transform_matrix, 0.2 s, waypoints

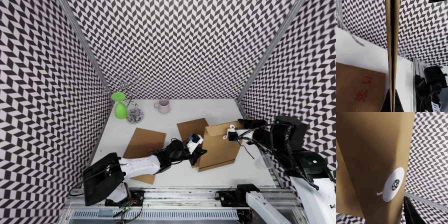R 265 -266 329, 85 19 -50, 48 12 87, 26. L 187 -115 192, 20 -97 -17, -91 -25 34, 2. Camera -42 66 798, 63 1 -78, 0 -100 -1
right matrix: -0.223 0.483 0.847 0.265 0.975 0.116 0.191 -0.266 -0.006 0.868 -0.497 0.329; gripper: 0.026
left matrix: 0.374 -0.905 0.200 0.187 -0.083 -0.248 -0.965 -0.115 0.924 0.345 -0.168 0.192; gripper: 0.002

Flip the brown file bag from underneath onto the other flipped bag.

right matrix: -0.229 0.496 0.838 0.265 0.973 0.116 0.197 -0.265 0.001 0.860 -0.509 0.325
left matrix: 0.363 -0.908 0.211 0.189 -0.058 -0.248 -0.967 -0.116 0.930 0.339 -0.142 0.200; gripper: 0.000
